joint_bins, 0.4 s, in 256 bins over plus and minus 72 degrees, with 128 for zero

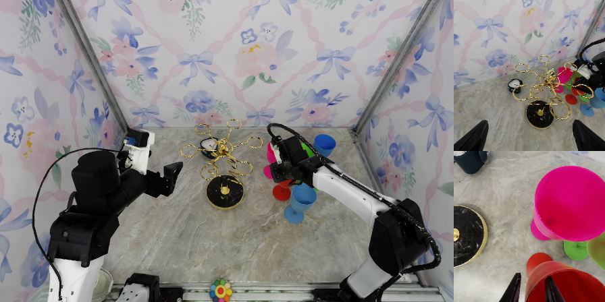R joints 29 96 76 -35 9 6, 397 -118 159, 56 13 -82, 32 -95 6, 27. L joints -7 50 80 -50 17 4, 247 226 418, 85 -40 -35, -41 -91 3, 91. Camera -110 62 902, 62 1 -78, 1 -100 -1

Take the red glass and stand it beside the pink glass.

129 122 133 119 129 128 165 128 128 128 128 128 128 254
